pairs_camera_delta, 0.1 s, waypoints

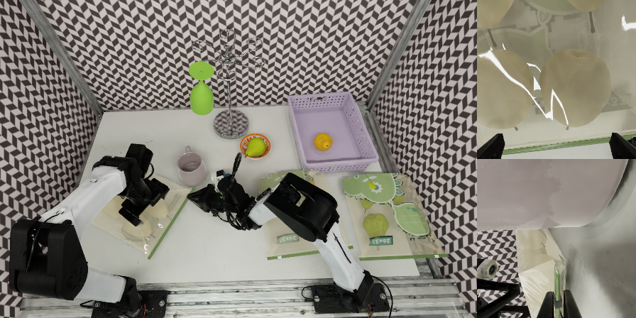R -155 128 905, -89 -6 44, 31 63 71, 7. L -267 153 838, 4 54 84, 57 -71 42, 92. Camera 861, -2 -55 -83

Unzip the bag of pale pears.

R: position x=-6 y=+11 z=-7 rotation rx=-0.1 ry=+0.2 rz=-0.2 grip=-5 | L: position x=-6 y=+27 z=+12 rotation rx=-5.0 ry=-1.6 rz=+1.0
